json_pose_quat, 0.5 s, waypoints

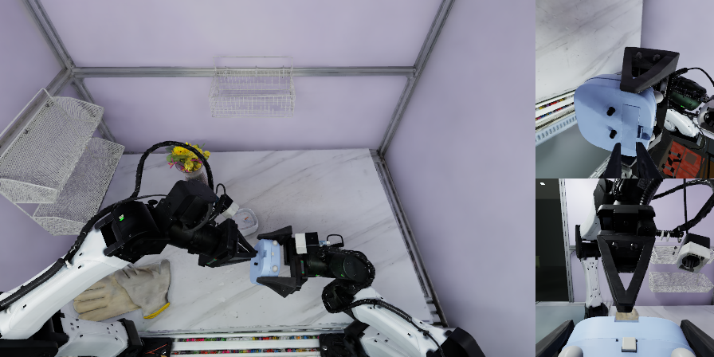R 133 -50 303, 0 96 27, 100 0 0, 90. L 131 -20 326, -2 -76 -66, 1 -66 76, 15. Camera -119 -52 889, 63 -2 -78, -2 -100 1
{"right": {"position": [0.133, -0.050, 0.303], "rotation": [0.562, -0.427, -0.426, -0.566], "gripper": 0.090}, "left": {"position": [0.131, -0.020, 0.326], "rotation": [0.415, 0.910, 0.002, -0.009], "gripper": 0.015}}

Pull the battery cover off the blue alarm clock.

{"right": {"gripper": 0.049}, "left": {"position": [0.132, -0.022, 0.330], "rotation": [0.420, 0.908, 0.001, -0.004], "gripper": 0.014}}
